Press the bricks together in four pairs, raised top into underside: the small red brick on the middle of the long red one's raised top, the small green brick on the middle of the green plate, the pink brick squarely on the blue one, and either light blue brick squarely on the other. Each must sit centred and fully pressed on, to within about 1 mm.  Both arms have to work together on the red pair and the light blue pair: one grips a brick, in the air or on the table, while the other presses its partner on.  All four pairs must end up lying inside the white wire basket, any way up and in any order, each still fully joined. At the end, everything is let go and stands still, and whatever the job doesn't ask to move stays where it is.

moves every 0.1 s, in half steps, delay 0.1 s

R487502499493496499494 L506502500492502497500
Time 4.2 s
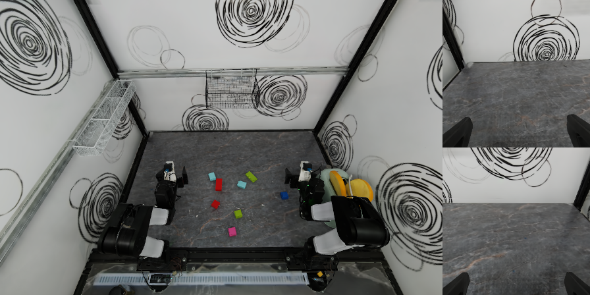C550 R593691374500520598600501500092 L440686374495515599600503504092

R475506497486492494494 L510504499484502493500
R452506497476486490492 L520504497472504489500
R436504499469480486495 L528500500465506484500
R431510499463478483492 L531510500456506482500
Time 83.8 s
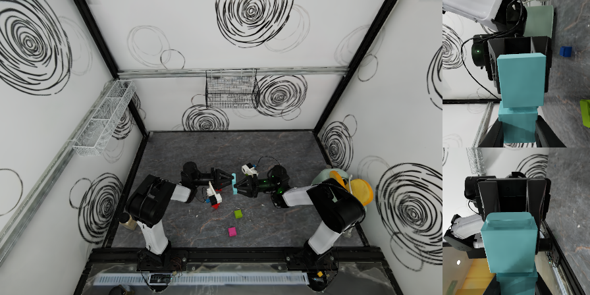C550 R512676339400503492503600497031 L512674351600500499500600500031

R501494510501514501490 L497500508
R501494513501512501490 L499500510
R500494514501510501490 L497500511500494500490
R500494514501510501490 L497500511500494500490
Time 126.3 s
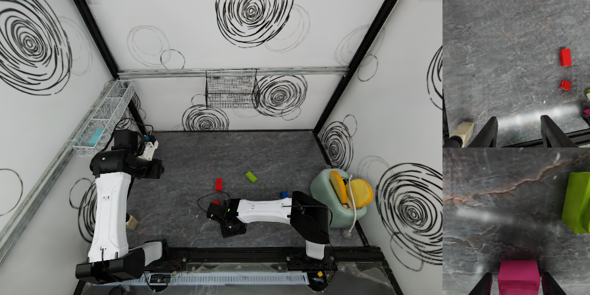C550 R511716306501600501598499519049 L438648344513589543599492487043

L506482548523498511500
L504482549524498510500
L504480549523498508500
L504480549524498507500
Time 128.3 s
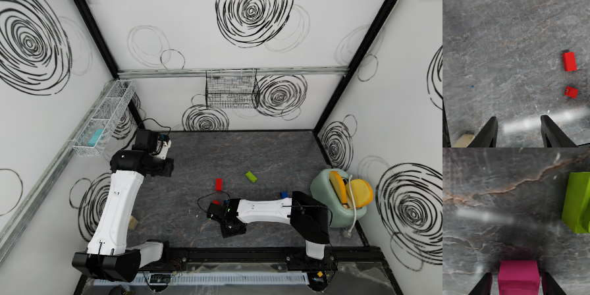C550 R511716306501600501598499519049 L444651350508587548599500483043

L500494503
L500494500
hold
hold
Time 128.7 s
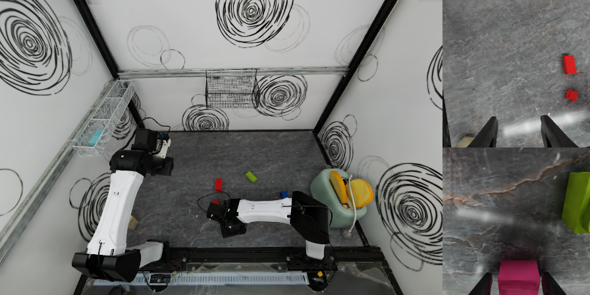C550 R511716306501600501598499519049 L444649351508586550599500483043

L501502496
L501504496
L500504497
L499504496
L499504496
L500502497
L500504497
R499500501500500500460 L500502497
R499500501500500500460 L500502497
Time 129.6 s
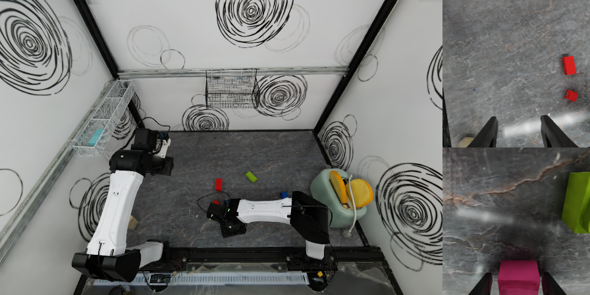C550 R511716306501600501598499519030 L444649351508586550599500483043

R500500500500500500469 L500502497
R500500500500500500470
R500500500500500500469
hold
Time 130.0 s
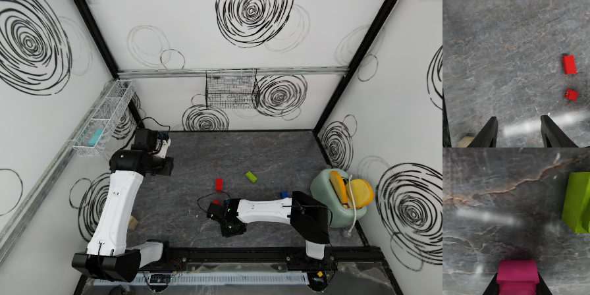C550 R511716306501600501598499519031 L444650351508587549599500483043

hold
R500476500
R501452501
R528430520
R551412537501502504490
R574432548
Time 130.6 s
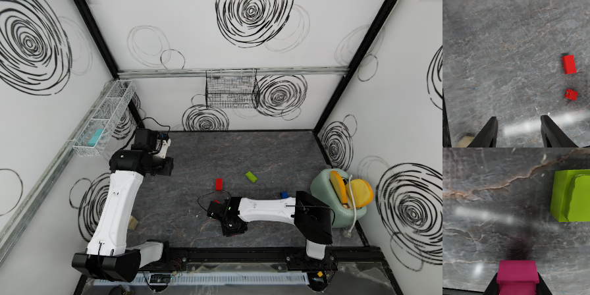C550 R513709308501600501598499517031 L444650351508587549599500483043

R583462549
R589496541499496493490
R586508538497496492490
R581504541499494496490
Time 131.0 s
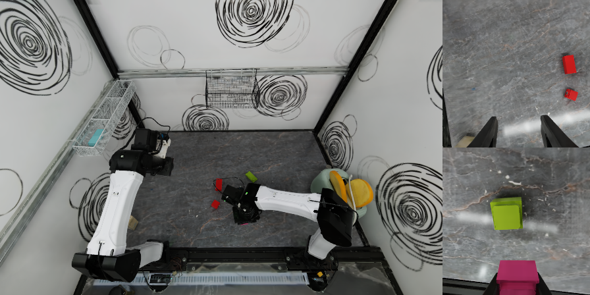C550 R527705316501600500599499513031 L444650351508587549599500483043

R576496545500494500490
R575494547501492501490
R575496547501492501490
R575498544500492500490
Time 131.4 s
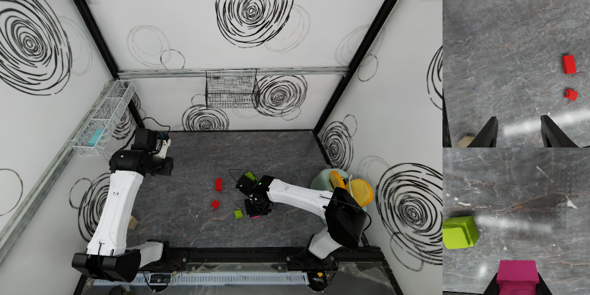C550 R540704324501600500599499511031 L444650351508587549599500483043

R575498544500492500490
R574498542500490500490
R574500542500490500490
R574500542500490500490
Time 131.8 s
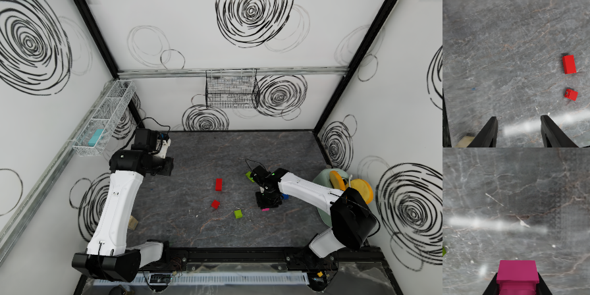C550 R552704332501600500600499509031 L444650351508587549599500483043

R575500541500490500490
R575498541500490500490
R574500542500490500490
R566500541500490500490
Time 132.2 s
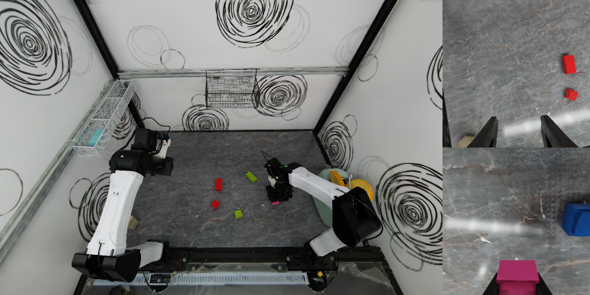C550 R565704340501600500600499508031 L444650351508587549599500483043

R555500538500490500490
R538500533500490500490
R528504531500490500490
R524508527500492500490
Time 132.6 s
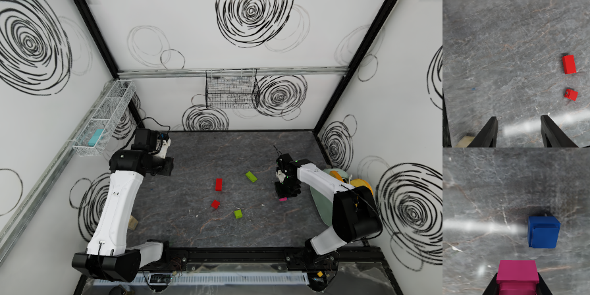C550 R573705343501600499600499509031 L444650351508587549599500483043

R523510528500494500490
R520508528
R514506528503494500490
R510506527506494500490
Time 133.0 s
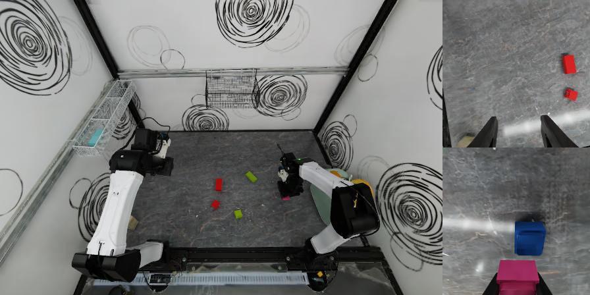C550 R577706345501600497600499510031 L444650351508587549599500483044

R508510525506496500490
R510514524
R510518521
R508516517
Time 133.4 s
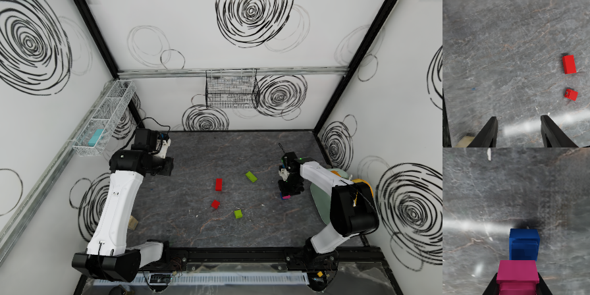C550 R578707347501600499599500510031 L444650351508587549599500483044

R506512511
R503510508
R504510507
R503510506
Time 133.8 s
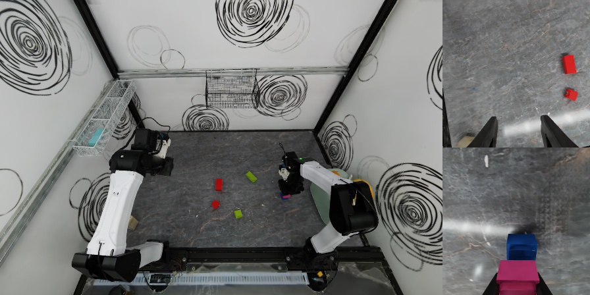C550 R578708348500600500599500511031 L444650351508587549599500483044

R503510506
R504508504
R503504503
hold
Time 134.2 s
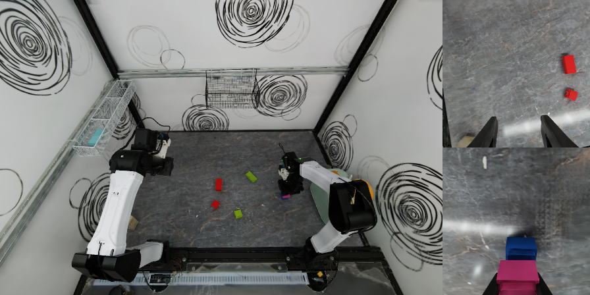C550 R579709348501600500599499511031 L444650351508587549599500483044

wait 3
R503504500497504500490
R504510501494508500490
R504512501494508500490
R503512500494506500490
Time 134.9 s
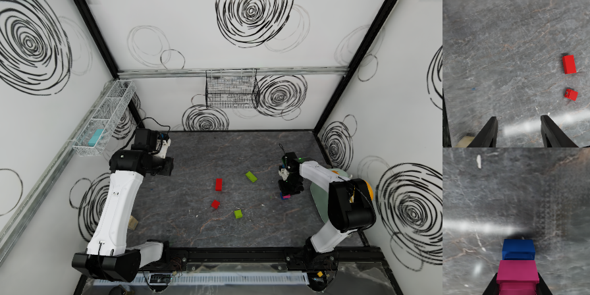C550 R579710348501600498599499511031 L444650351508587549599500483044

R500512500494506500490
R501512499494506500490
R500512500494510500490
R500512500497516500490
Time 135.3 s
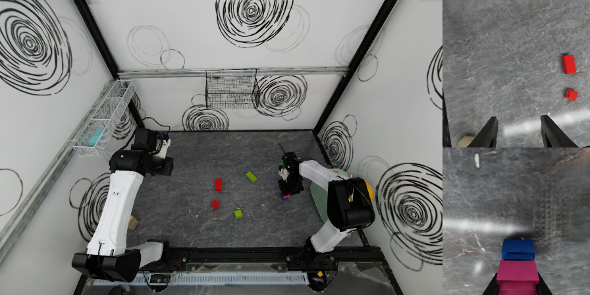C550 R579710348501600497599499510031 L444650351508587549599500483044

R501512501497504500490
R504512501497490500490
R503512503497500500490
R500512503497514500490
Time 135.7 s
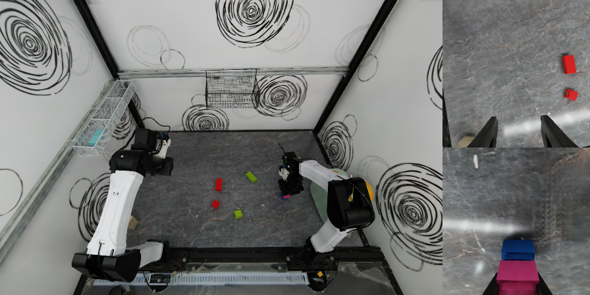C550 R579710348501600497599499511031 L444650351508587549599500483044

R497512503497506500490
R494512503497492500490
R497512503497502500490
R500512503497514500490
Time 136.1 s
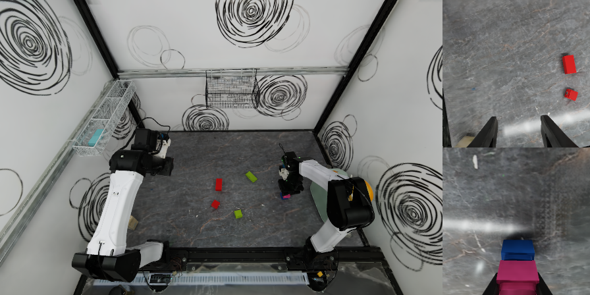C550 R579710349501600497600499510031 L444650351508587549599500483044

R501512504497504500490
R504512504497490500490
R501512504497500500490
R499512504497514500490
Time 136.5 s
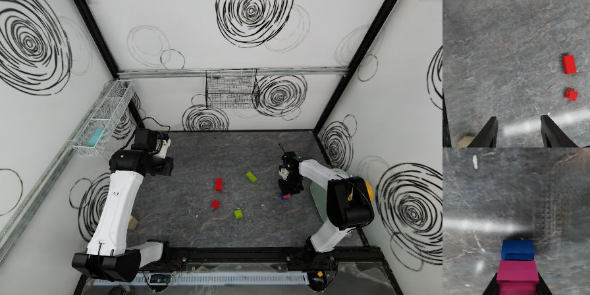C550 R579710349501600496599499511031 L444650351508587549599500483044

R496512504497506500490
R494512506497492500490
R497512506497500500490
R500512506497514500490
